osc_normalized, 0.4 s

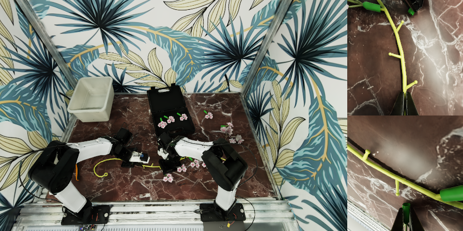R 181 -46 18, -23 31 -92, 37 -85 -38, 9. L 227 87 14, -13 -55 -83, -97 24 -1, 4. Camera -99 -74 880, 60 -2 -80, -2 -100 1

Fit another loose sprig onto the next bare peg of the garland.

[0.002, 0.004, 0.003, 0.007, -0.003, 0.000, 0.93, 0.000, 0.000, 0.000, 0.000, 0.000, 0.000, 1.00]
